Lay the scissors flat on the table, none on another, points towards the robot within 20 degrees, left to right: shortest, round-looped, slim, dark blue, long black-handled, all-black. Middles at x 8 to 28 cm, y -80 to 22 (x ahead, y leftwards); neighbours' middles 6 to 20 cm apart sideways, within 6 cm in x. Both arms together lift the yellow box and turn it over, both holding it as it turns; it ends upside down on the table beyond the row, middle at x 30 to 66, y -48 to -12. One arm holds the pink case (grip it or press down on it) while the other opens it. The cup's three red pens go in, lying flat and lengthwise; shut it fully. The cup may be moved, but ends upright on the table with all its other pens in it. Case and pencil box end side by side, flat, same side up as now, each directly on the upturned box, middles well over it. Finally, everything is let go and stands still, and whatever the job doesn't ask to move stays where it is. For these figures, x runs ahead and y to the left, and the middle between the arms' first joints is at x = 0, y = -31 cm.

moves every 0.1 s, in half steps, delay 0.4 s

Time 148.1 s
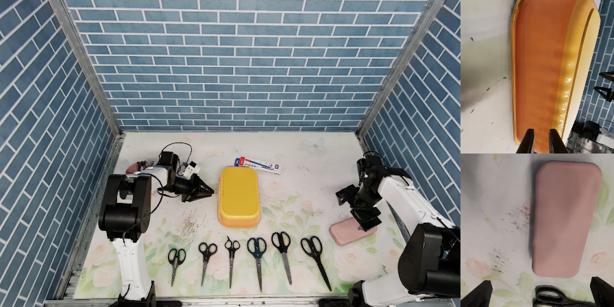C551 R610700347503600506539504408088 L492709375586551505551414504012

R533508489496512480500
R527506492497510482500
R524504494497506484500
R522502496497506486500
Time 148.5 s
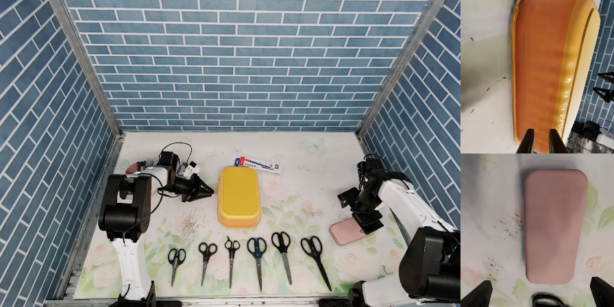C551 R612701345508599506536503407088 L492709375586551505551414504012

R520502496497504486500
R520502496497504488500
R520502496497504488500
R518502497497502490500
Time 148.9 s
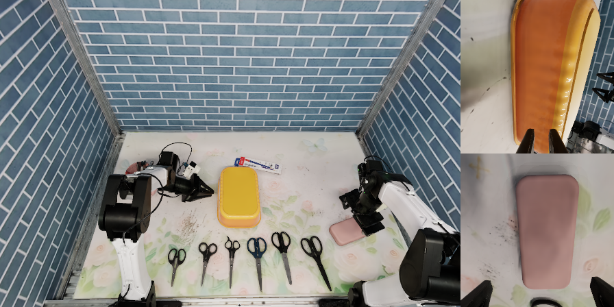C551 R614701345511599506533502406088 L492709375586551505551414504012

R512502497497502492500
R508504497
R504504498
hold
